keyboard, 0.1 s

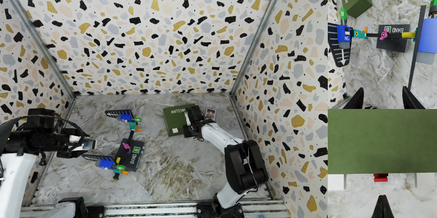R 141 785 498, -9 88 47, 98 -1 20, 0. L -312 596 320, 38 82 42, -5 47 -88, 53. Camera 884, 0 77 64, 100 0 0

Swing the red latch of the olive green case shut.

R> r1 L> x1
